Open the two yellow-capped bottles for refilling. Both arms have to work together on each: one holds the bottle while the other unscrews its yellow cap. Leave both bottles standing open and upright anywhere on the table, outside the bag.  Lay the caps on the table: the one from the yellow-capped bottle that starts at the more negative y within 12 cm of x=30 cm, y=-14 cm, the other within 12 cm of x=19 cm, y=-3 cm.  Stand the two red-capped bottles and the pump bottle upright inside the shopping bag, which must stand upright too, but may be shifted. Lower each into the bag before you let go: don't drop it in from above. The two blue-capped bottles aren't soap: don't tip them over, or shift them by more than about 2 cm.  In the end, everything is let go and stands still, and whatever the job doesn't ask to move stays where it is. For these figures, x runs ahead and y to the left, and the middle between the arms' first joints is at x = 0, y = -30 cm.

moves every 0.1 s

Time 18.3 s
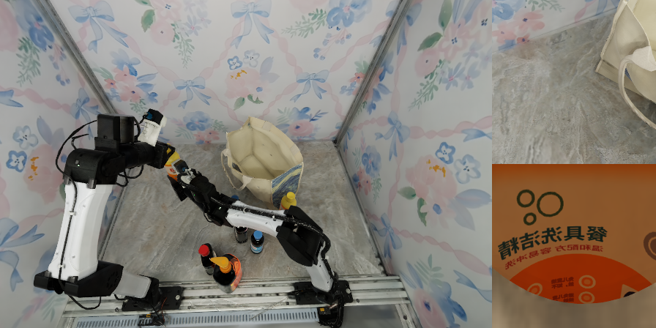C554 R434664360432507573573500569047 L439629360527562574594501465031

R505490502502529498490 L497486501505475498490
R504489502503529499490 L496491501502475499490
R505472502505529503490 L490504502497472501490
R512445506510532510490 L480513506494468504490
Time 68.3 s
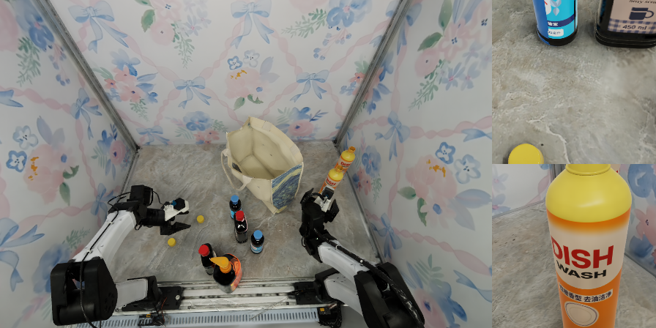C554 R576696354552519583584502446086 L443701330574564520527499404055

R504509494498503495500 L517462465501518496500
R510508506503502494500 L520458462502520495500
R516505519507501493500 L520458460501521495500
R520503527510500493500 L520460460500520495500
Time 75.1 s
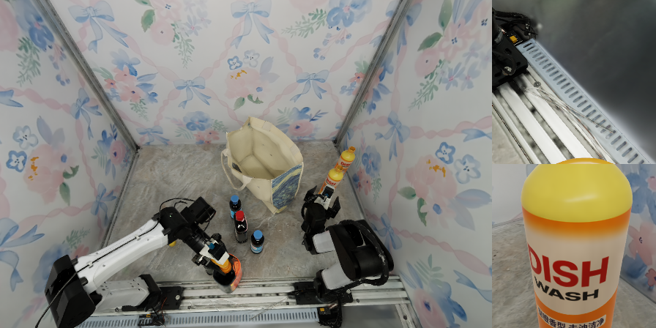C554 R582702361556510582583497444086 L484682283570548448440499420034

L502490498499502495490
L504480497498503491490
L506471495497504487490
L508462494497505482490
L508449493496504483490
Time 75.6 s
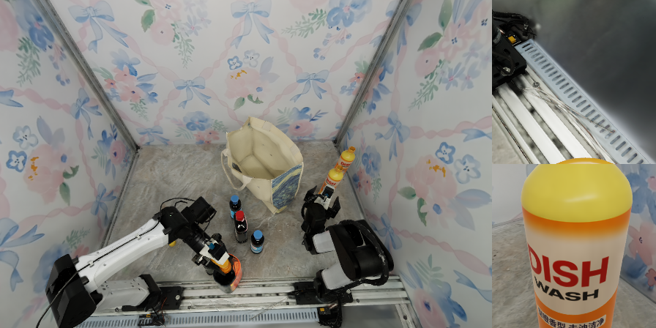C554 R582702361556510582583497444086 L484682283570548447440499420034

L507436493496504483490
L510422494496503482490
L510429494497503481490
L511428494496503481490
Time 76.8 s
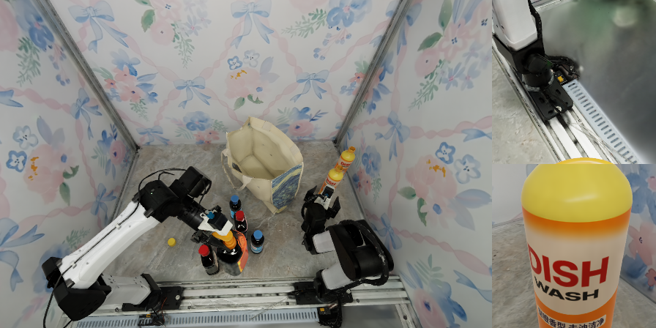C554 R582702361556510582583497444086 L489650294578546457451501413034

L500422507497498481490
L500417511499497479490
L499415514499496480490
L499425509498498481490
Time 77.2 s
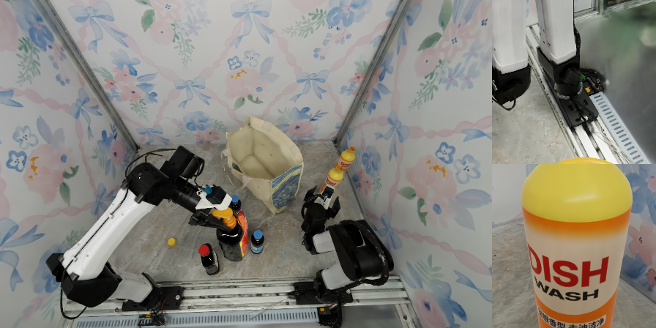C554 R582702361556510582583497444086 L490638302582544465460500408034

L500427514501497480490
L499430517501495481490
L501432524500493483490
L503436529502492483490
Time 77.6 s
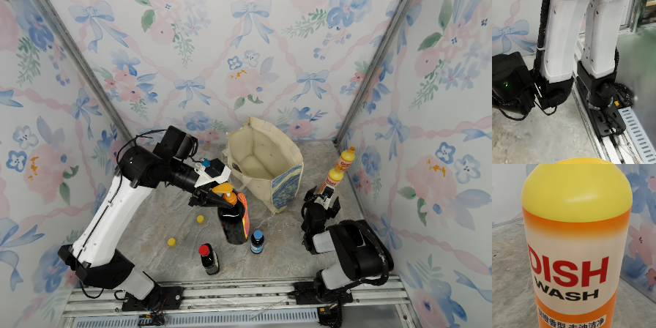C554 R582702361556510582583497444086 L491627315588542476475498403034

L502444522504494484490
L503451522503493485490
L503454524503492486490
L503453526505492486490
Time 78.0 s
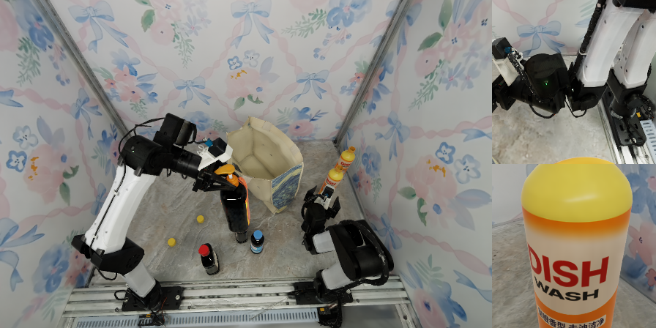C554 R582702361556510582583497444086 L492625324590541484486492401034

L503452518509495485490
L502453514510496484490
L501454509510497484490
L502452508510498483490
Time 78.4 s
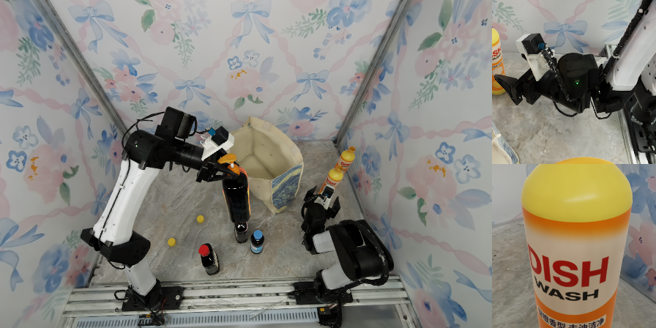C554 R582702361556510582583497444086 L492625334590542492497488401034

L503453509511498483490
L504453508512499483490
L503452507513500483490
L503452505513500483490
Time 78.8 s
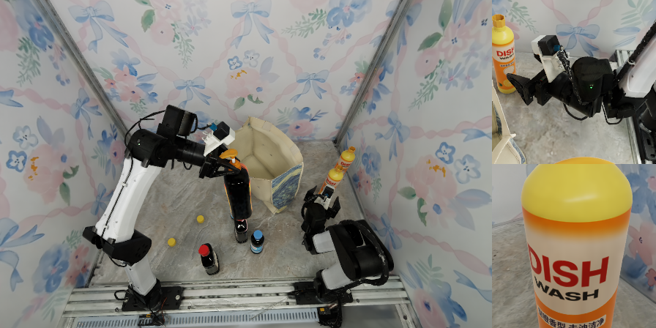C554 R582702361556510582583497444086 L493625338591542496502486401034

L502452504513500484490
L502449503514500483490
L501449501515501483490
L501448499516502483490
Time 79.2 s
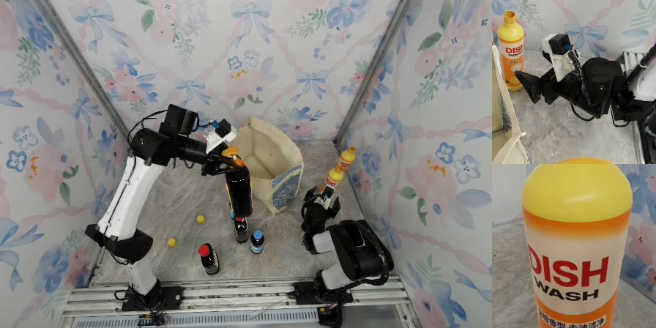C554 R582702361556510582583497444086 L494626340590543498506484401034

L500448496516503483490
L500448495516504483490
L500448494516504483490
L500448494516504483490
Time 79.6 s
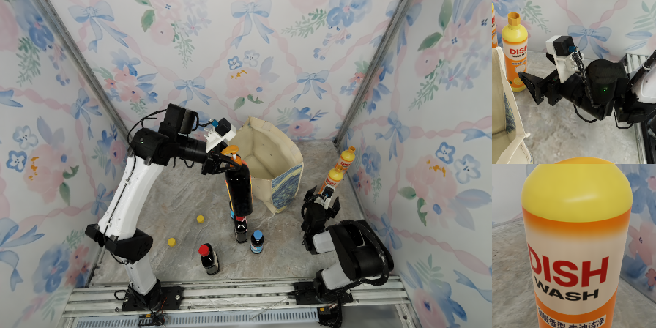C554 R582702361556510582583497444086 L494625342591542500507484401034

L500449493516504484490
L501453491515505485490
L502459490514506486490
L502468491511506489490
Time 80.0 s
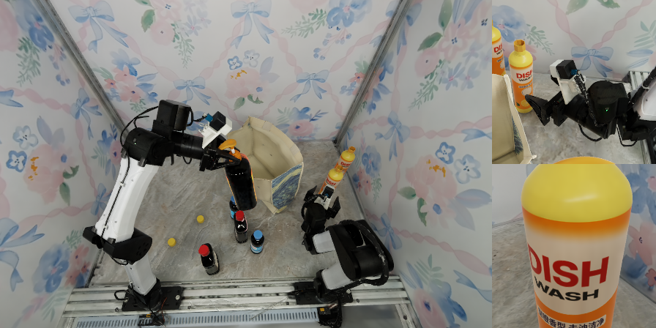C554 R582702361556510582583497444086 L494619341593536502506489401033

L502477494509504492490
L502485499508502495490
L502492504506500497490
L503497506505499499490
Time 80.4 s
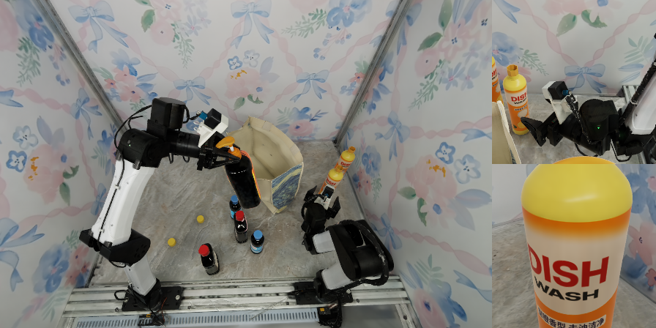C554 R582702361556510582583497444086 L494613339596529499501495400033

L502500506504499500490
L502502505
L501503504
L501503505
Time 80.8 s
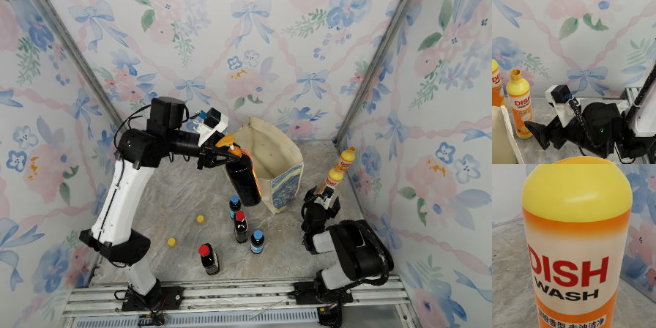C554 R582702361556510582583497444086 L494612339596528500501496400033

L501503504
L501504504
L502506505
L502507505
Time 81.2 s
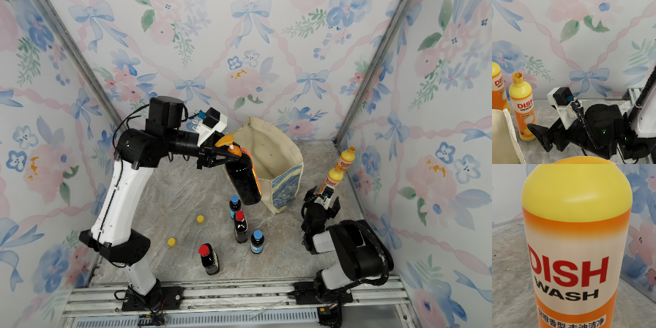C554 R582702361556510582583497444086 L494611339596528500500499400033

L502507505
L501506505
L501506504
L502506503
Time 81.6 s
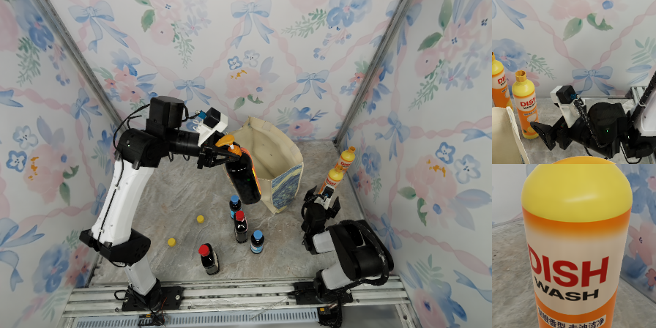C554 R582702361556510582583497444086 L494612339596529501501499400033

L501504502
L501503501
L500503501
hold
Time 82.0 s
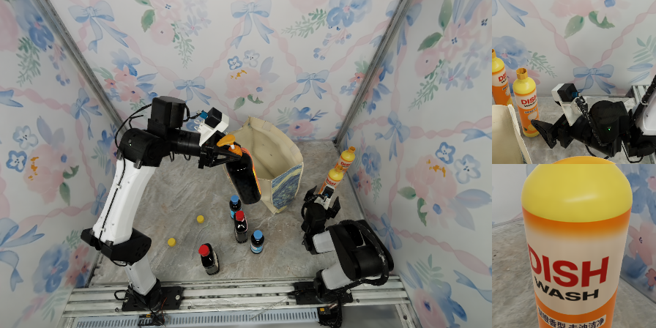C554 R582702361556510582583497444086 L494613340596529501502498400033

hold
hold
L504498513499496498490
L508496528498491496490
L510495536498489494490
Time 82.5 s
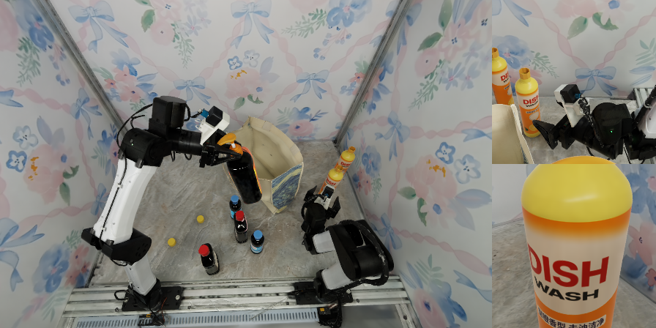C554 R582702361556510582583497444086 L495613343596528503504496400033

L513495546500487493490
L515494551502486493490
L515492553503486493490
L515495552504486493490
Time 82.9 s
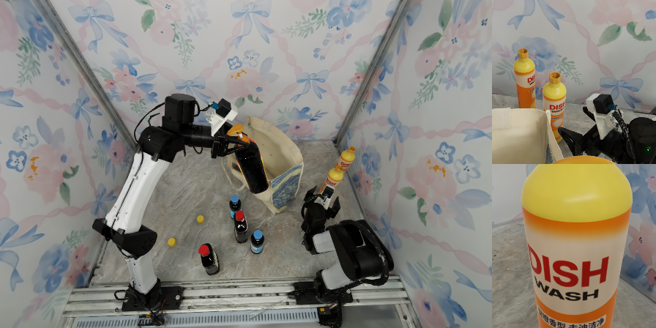C554 R582702361556510582583497444086 L500618356596527511514492401033

L515494548506486494490
L510488534507488494490
L514499533506489497490
L517509534505490499490
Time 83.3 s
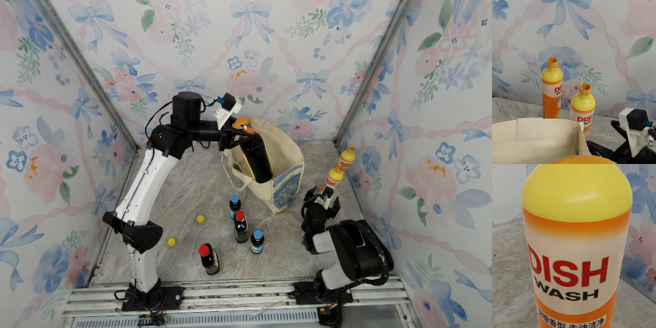C554 R582702361556510582583497444086 L503618365595523519521493402033

L515510529505491500490
L519522530504491503490
L522534531502491506490
L522539532501490507490
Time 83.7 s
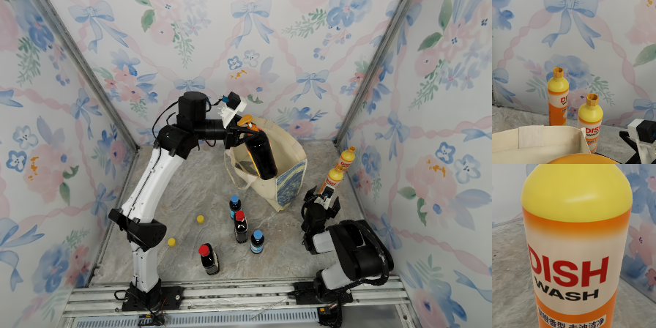C554 R582702361556510582583497444086 L507619367596520520521495402033

L525551533500490510490
L526562535498490513490
L522561534497490513490
L523572536496490516490
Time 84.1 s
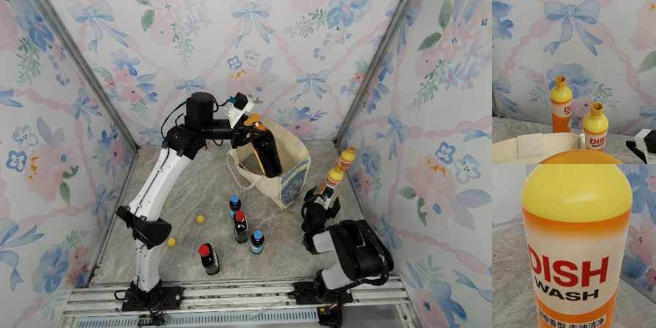C554 R582702361556510582583497444086 L511619369596518520521498402033

L518572534494489516490
L515572533494489516490
L512572533493489517490
L510572533493489517490
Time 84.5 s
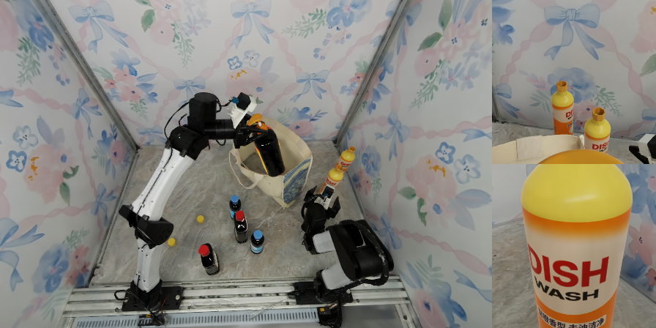C554 R582702361556510582583497444086 L513619369596517520521500402033

L509572532492489517490
L509572532492489517490
L509572532492489517490
L509572532492489517490
L509572532492489517490
L509572532492489517490
L509572532492489517490
L508572532492489517490
L508572532492489517490
L500500500500500500490
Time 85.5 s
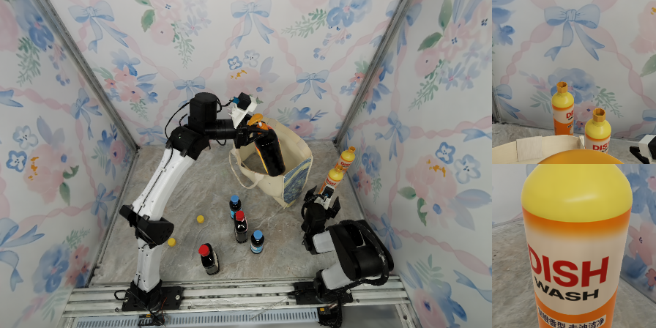C554 R582702361556510582583497444086 L514619369596517520521500402033

hold
L500502501
L500504503
L500504503
